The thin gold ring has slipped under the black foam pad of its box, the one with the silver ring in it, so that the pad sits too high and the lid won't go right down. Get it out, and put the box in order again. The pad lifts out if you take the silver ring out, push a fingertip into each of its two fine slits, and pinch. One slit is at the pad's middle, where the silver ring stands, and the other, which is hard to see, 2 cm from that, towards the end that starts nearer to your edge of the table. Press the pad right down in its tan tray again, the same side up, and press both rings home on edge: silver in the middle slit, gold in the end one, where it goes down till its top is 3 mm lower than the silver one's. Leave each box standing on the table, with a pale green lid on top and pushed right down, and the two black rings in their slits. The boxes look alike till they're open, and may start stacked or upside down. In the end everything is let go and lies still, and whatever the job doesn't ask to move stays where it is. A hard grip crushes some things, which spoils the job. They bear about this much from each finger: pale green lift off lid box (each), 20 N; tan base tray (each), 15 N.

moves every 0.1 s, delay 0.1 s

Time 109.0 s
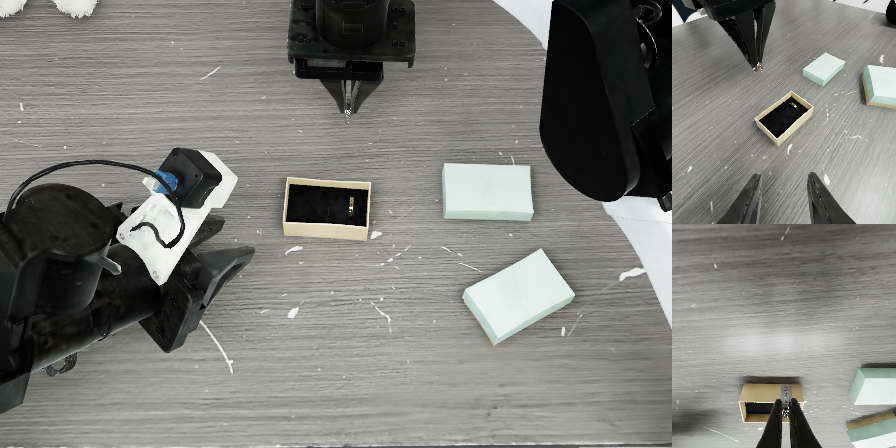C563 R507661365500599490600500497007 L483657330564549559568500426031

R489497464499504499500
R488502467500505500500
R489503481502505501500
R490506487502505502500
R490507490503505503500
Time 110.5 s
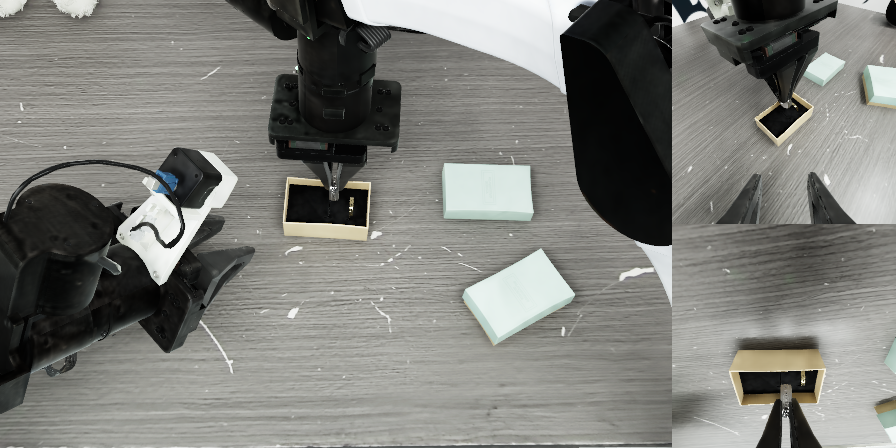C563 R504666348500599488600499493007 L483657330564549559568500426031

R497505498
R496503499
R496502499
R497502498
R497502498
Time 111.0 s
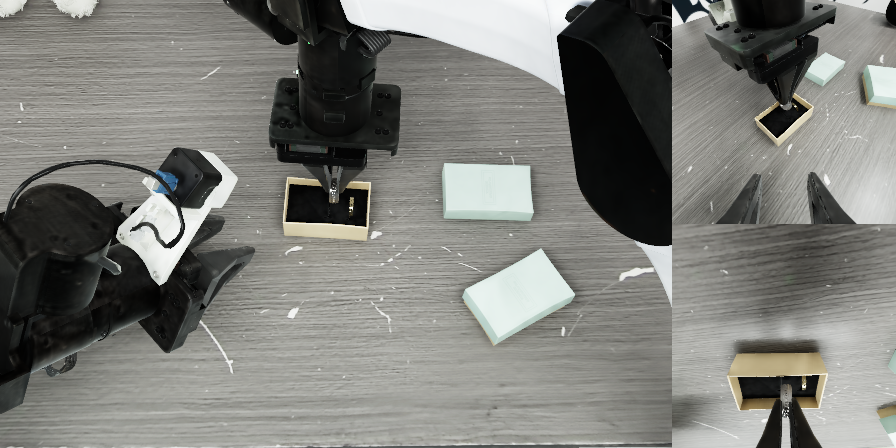C563 R504667348500599488600499493007 L483657330564549559568500426031

R497502498
R498502498
hold
hold
hold
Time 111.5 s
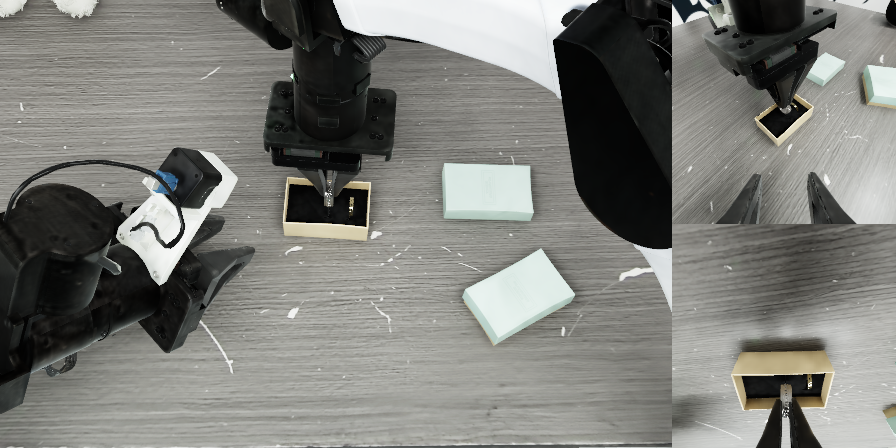C563 R503668348500599488600499491007 L483657330564549559568500426031

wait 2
R501503500
R501505500
R500507499
R499508499
R499506500
R499504500
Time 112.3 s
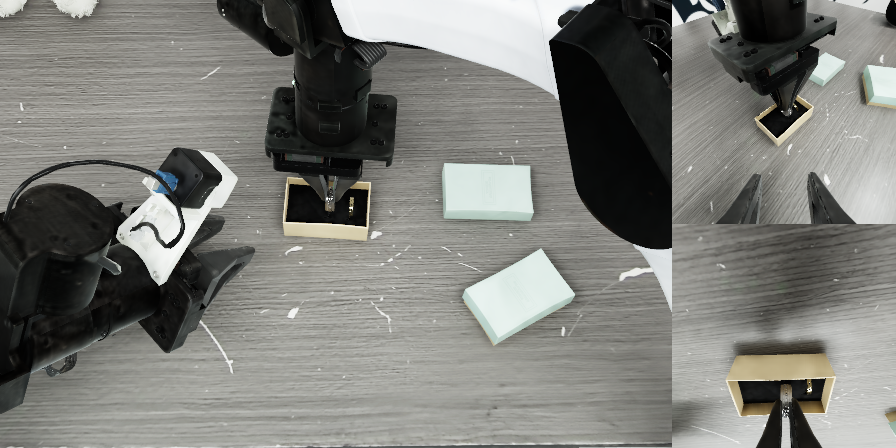C563 R503669347500599488600499491007 L483657330564549559568500426031

R499503501
R500502500
R500502500
R500502500
R500502500
R500502500
R500502500
R500502500
R500502500
R500502500
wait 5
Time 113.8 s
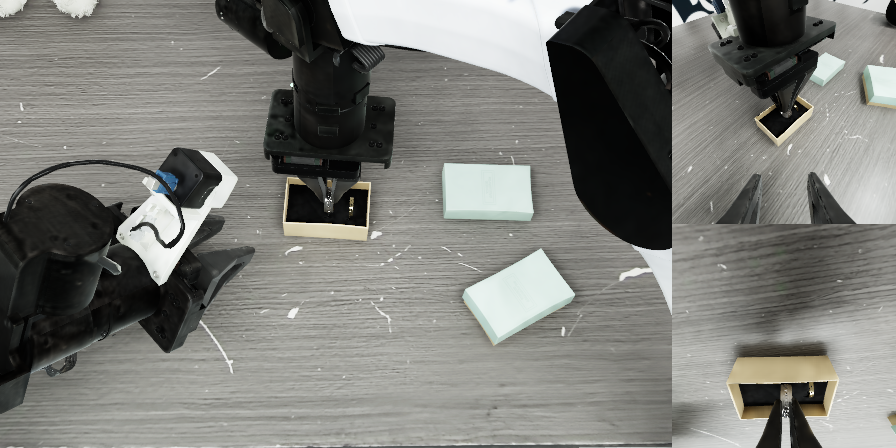C563 R503670347500599489600499491007 L483657330564549559568500426031

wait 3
R500502500
R500504500
R500507500
R500509500
R501511499
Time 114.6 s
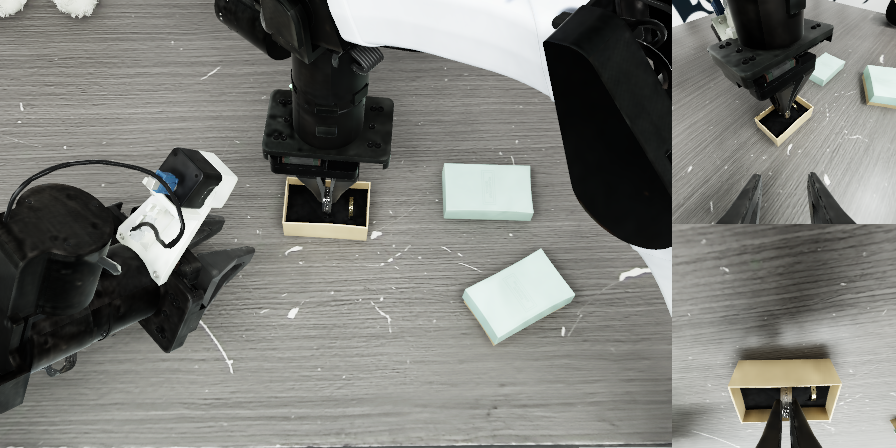C563 R503671348500599489600500491007 L483657330564549559568500426031

R502512498
R502509498
R502507498
R502505498
R502504498
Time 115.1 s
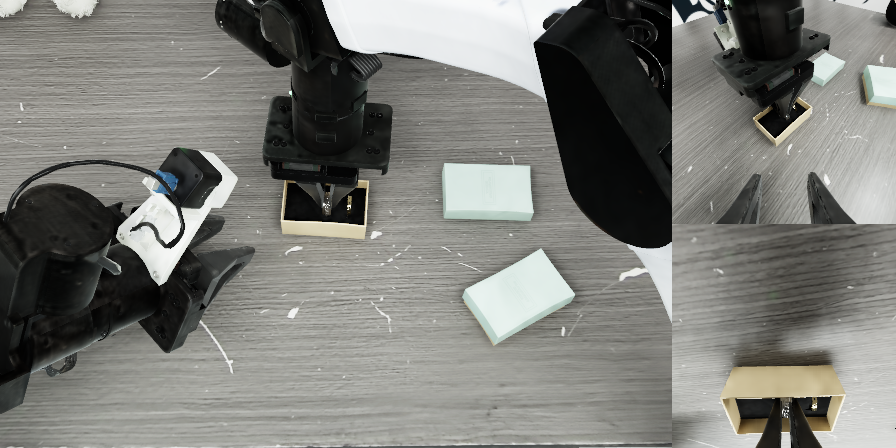C563 R503673348500599489600499492007 L483657330564549559568500426031

R502505498
R502505498
R502504498
R502504499
R502504499
R502504499500500500514
R502504499500500500510
R502503499500500500506
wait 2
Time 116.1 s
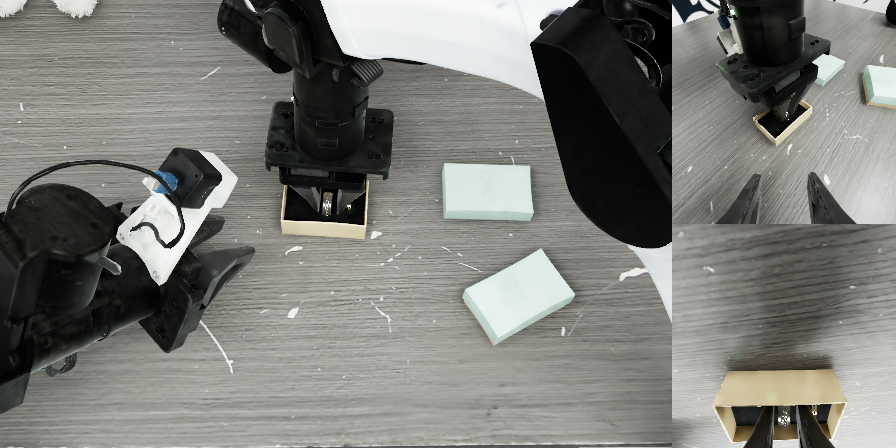C563 R503674347500599489600499492018 L483657330564549559568500426031

hold
R500487500
R500475500
R500463500
R500453500
R514456503502499501500
R531462503504498500500
R535469502504498500500
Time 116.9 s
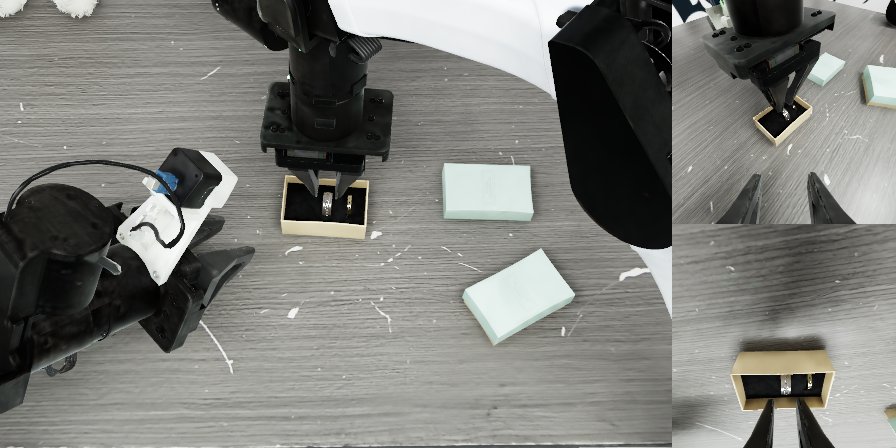C563 R504667348500599489600499492018 L483657330564549559568500426031

R541476507505497500500
R538483510506496501500
R535487509506496501500
R521487509506496503500
R514486511507496504500
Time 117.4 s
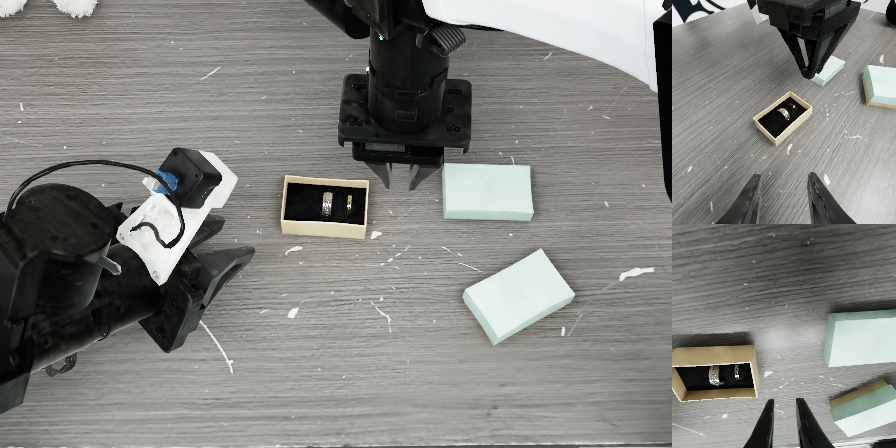C563 R518664348503599490600496492018 L483657330564549559568500426031

R512487510507496504500
R514488509506496503500
R514487509506497503500
R511487509506497503500
R509487508505497503500
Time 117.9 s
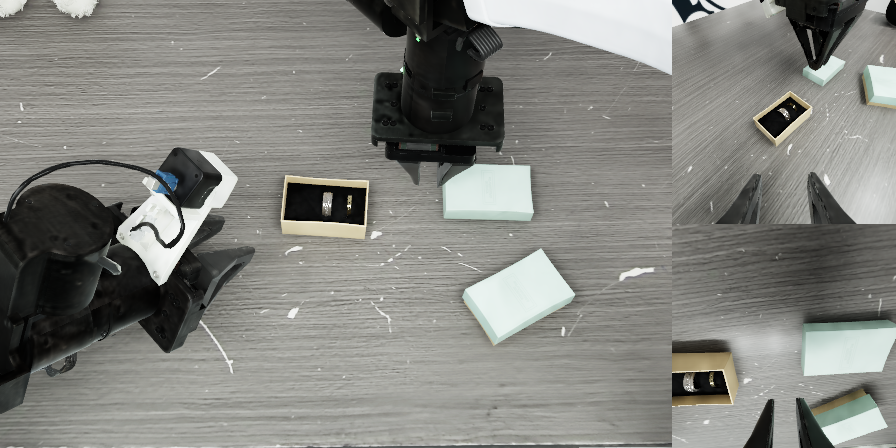C563 R525664349503600494600497494018 L483657330564549559568500426031

R508487508505497503500
R508488508505497503500
R509488508505498502500
R506487507505498502500
R503486507505498502500
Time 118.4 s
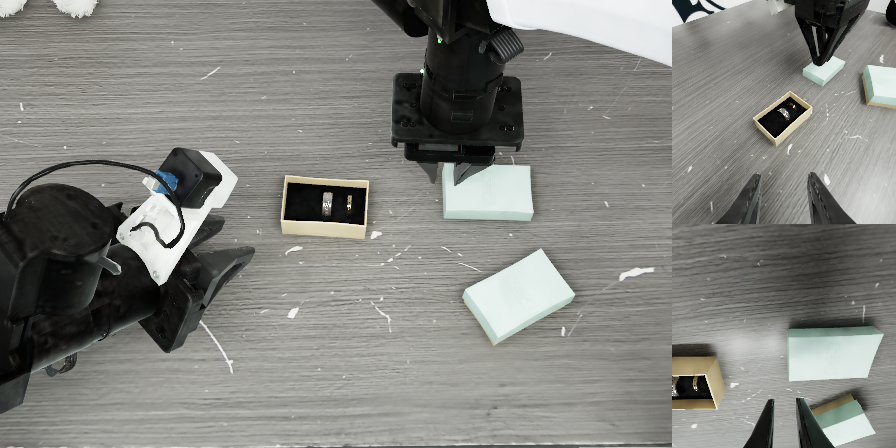C563 R528665350503600495600497495018 L483657330564549559568500426031

R501486506504498503500
R501486505504498503500
R501486505503499503500
R501486505503499502500
R500488504503499502500
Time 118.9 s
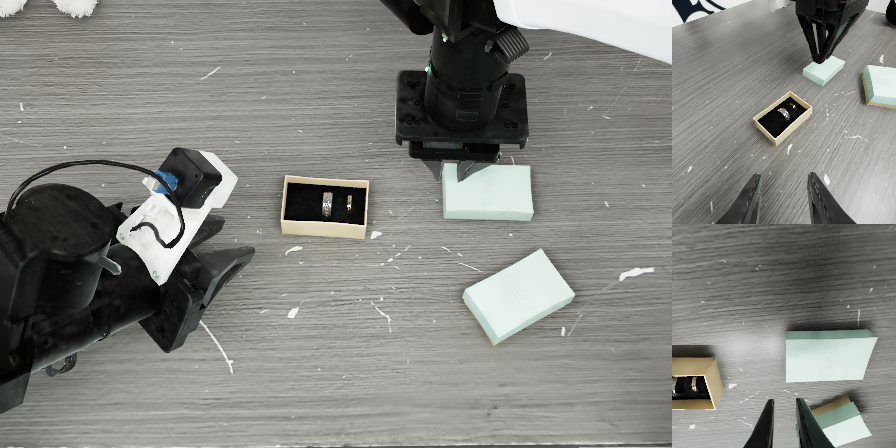C563 R529664350502600497600498496018 L483657330564549559568500426031

R499492503
R499495502
R499498501
hold
hold
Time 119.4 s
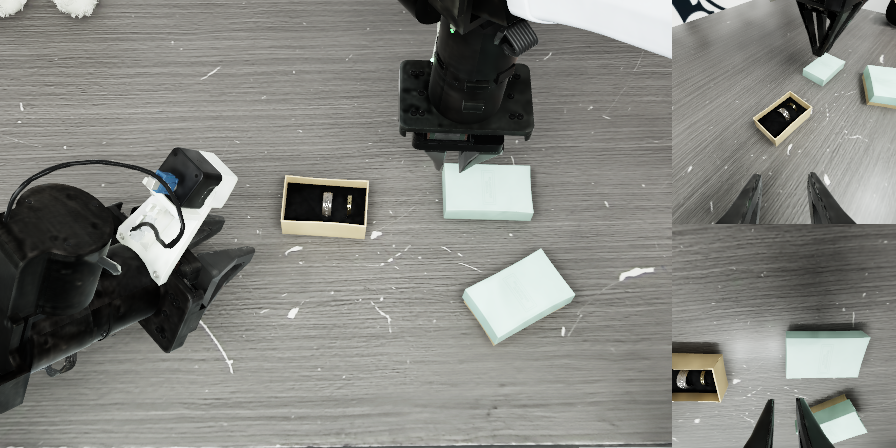C563 R529662351501600499600499497018 L483657330564549559568500426031

hold
hold
hold
hold
R503503500500500500540
R506506501500500500540
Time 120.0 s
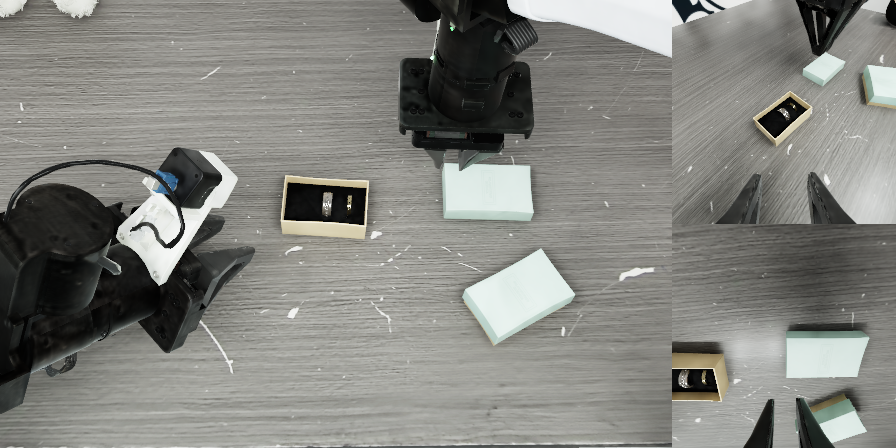C563 R529661351501600499600499497027 L483657330564549559568500426031

R509508501500500500540
R511511501500500500534
R511512500500500500525
R510511500500500501508
R509510501
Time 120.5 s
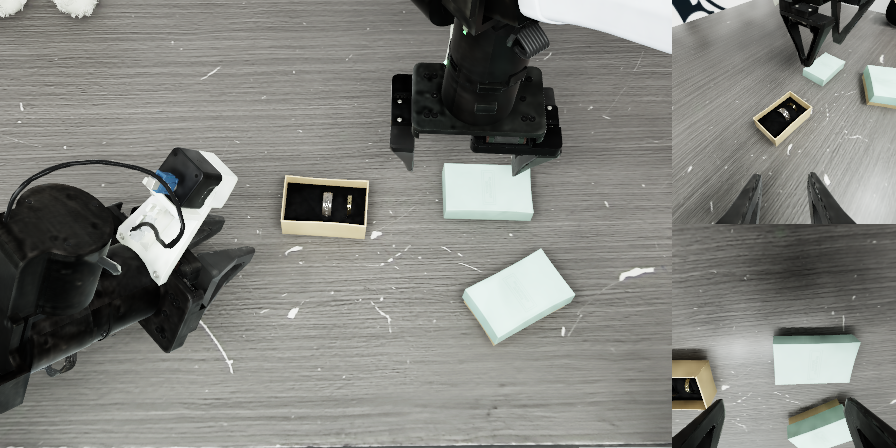C563 R533664352501600498600498496090 L483657330564549559568500426031

R509510501
R509510501
R509511501
R508511501
R508510501
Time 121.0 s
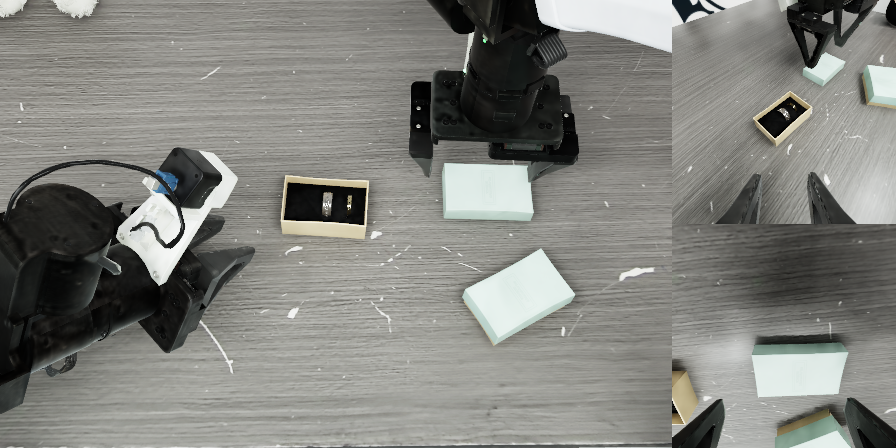C563 R537667352502600498600498495090 L483657330564549559568500426031

R508510500
R508510500
R506512500
R502513500
R500513500
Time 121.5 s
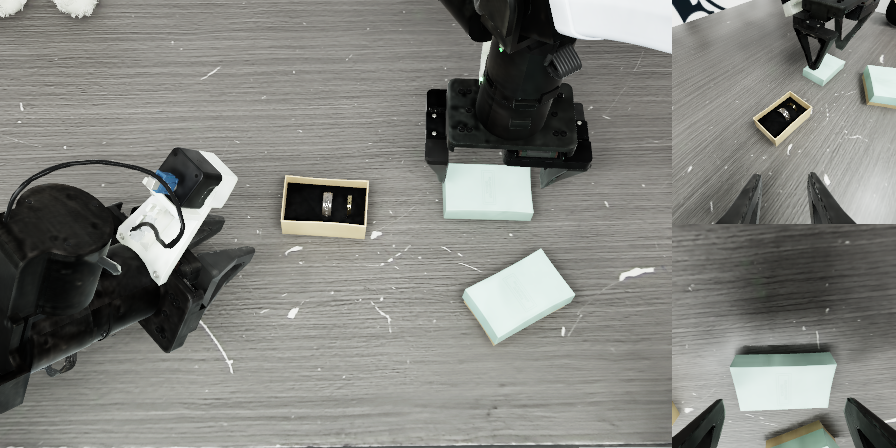C563 R540670352501600498600499495090 L483657330564549559568500426031

R499514499
R500515498
R500517497
R500516497
R501514497
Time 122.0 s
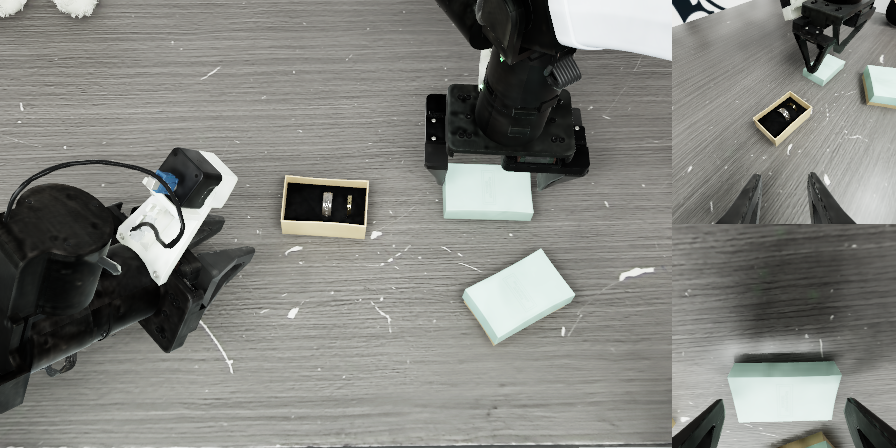C563 R540672353500600500600500496090 L483657330564549559568500426031

R501513497
R501512496
R502512495
R502512495
R502511495
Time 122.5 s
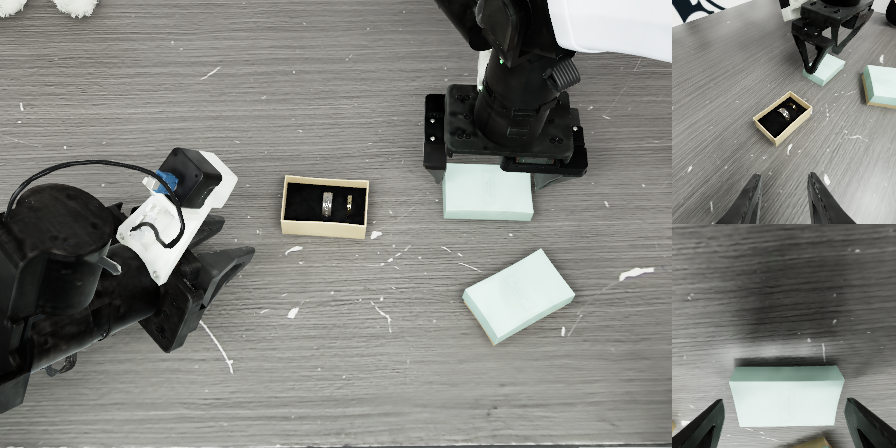C563 R540673353500600501600500496090 L483657330564549559568500426031

R501508497
R500504499
hold
hold
hold
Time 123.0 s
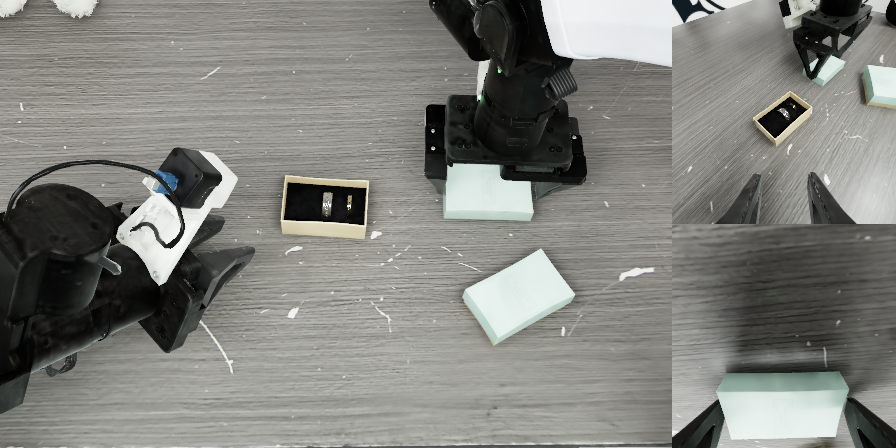C563 R540675353500600499600500496090 L483657330564549559568500426031

hold
R500500499500500500495
R500500499500500500495
R500500499500500500494
R499499500500500500494
